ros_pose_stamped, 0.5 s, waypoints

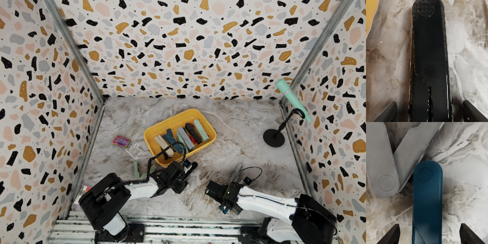R 141 -186 41, 26 -26 -93, -69 -72 1, 63. L 241 56 15, 40 -39 -83, -69 -72 0, 66. Camera -90 33 986, 57 2 -82, 2 -100 -1
right_pose: {position: {x: 0.1407, y: -0.1864, z: 0.0411}, orientation: {x: 0.911, y: -0.367, z: 0.170, w: 0.075}}
right_gripper: {position: 0.0633}
left_pose: {position: {x: 0.2410, y: 0.0565, z: 0.0150}, orientation: {x: 0.887, y: -0.359, z: 0.271, w: 0.108}}
left_gripper: {position: 0.0665}

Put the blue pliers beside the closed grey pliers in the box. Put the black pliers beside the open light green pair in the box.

right_pose: {position: {x: 0.1482, y: -0.1909, z: 0.0205}, orientation: {x: 0.910, y: -0.368, z: 0.175, w: 0.072}}
right_gripper: {position: 0.0644}
left_pose: {position: {x: 0.2535, y: 0.0448, z: 0.0187}, orientation: {x: 0.879, y: -0.355, z: 0.295, w: 0.121}}
left_gripper: {position: 0.0668}
